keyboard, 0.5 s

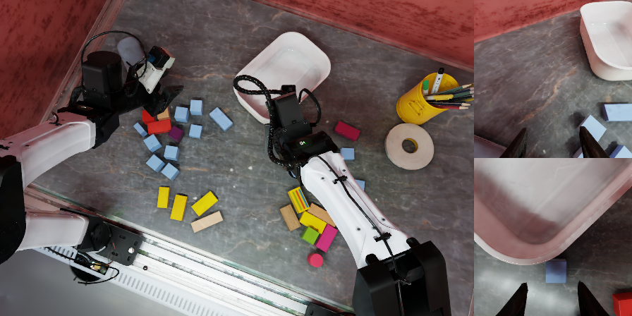R 119 723 224, 2 90 43, 100 -2 1, 47. L -147 687 342, 60 56 57, 67 4 -74, 49. Camera 786, 1 97 22, 100 -1 0

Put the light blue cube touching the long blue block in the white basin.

R> f10 w1 x1 L> x1
